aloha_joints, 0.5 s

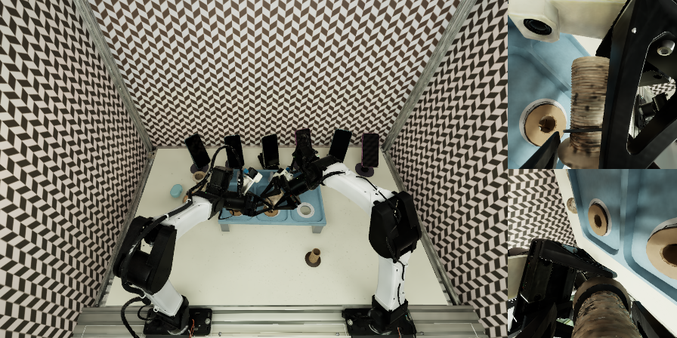R joints 27 114 95 -51 -57 38, 325 20 175, -21 83 -52, -14 -55 -82, 65. L joints -21 94 57 -7 55 -5, 318 35 165, 8 -92 -39, -69 -34 64, 56. Camera -117 67 892, 63 1 -78, 0 -100 -1
[-0.369, 1.643, 0.994, -0.119, 0.963, -0.088, 0.60, 0.463, 1.993, 1.654, -0.894, -0.986, 0.664, 0.69]

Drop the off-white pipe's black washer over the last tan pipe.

[-0.369, 1.643, 0.994, -0.119, 0.963, -0.088, 0.40, 0.463, 1.991, 1.646, -0.890, -0.982, 0.672, 0.66]
